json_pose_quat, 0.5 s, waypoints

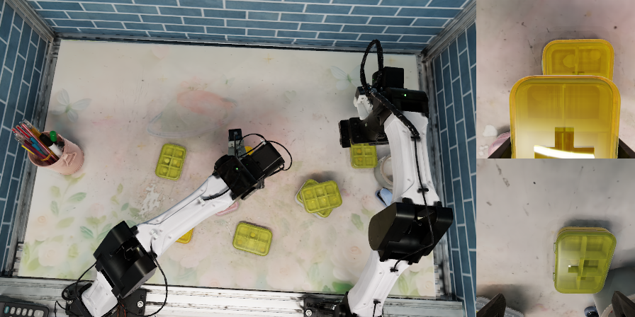R 443 -336 86, -1 -1 -100, 12 -99 1, 88. L 339 -21 65, 27 4 -96, 15 -99 0, 70. Camera 174 -27 948, 23 1 -97, 5 -100 0
{"right": {"position": [0.443, -0.336, 0.086], "rotation": [0.007, 0.998, 0.059, -0.008], "gripper": 0.088}, "left": {"position": [0.339, -0.021, 0.065], "rotation": [0.012, -0.988, -0.073, -0.138], "gripper": 0.070}}

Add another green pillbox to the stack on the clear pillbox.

{"right": {"position": [0.449, -0.361, 0.078], "rotation": [0.006, 0.998, 0.060, 0.006], "gripper": 0.089}, "left": {"position": [0.344, -0.032, 0.072], "rotation": [0.022, -0.983, -0.086, -0.164], "gripper": 0.067}}
